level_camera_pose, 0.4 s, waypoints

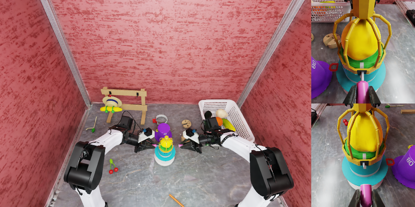R 157 753 416, -88 48 3, 3 0 100, 13. L -4 756 417, 89 45 -3, -1 -3 -100, 14. Camera 888, 1 72 69, 100 -2 0
R539688354412548503503500600013 L499689354589545497499497400014

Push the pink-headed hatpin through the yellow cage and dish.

R539688354412548503503500600000 L502689354589547498498500400000
